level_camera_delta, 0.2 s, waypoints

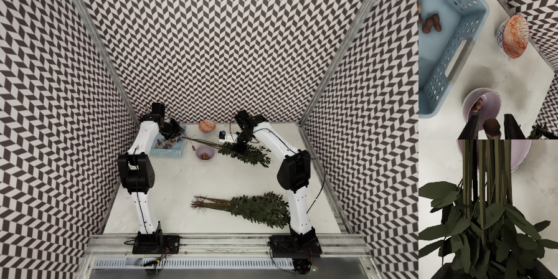R 114 745 526, -35 94 6, 20 2 98, 72. L -171 704 620, 47 78 42, 67 -62 41, 25. Camera 888, -2 78 63, 100 2 0

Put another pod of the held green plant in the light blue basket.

R500499500500499500496 L499501500500500500492
